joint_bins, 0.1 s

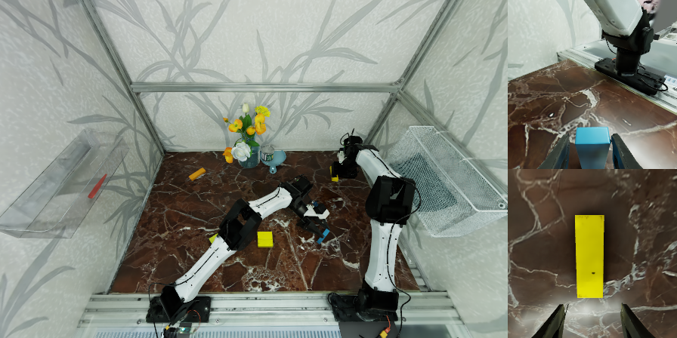R joints -6 139 122 -57 1 2, 529 -363 47, 26 -4 -97, -15 -99 0, 55. L joints -48 155 133 -49 75 72, 237 -209 83, -69 -69 -23, -71 70 0, 40. Camera -49 58 796, 64 0 -77, 0 -100 0

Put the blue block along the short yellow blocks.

128 128 128 128 128 128 145 128 127 131 124 129 127 51
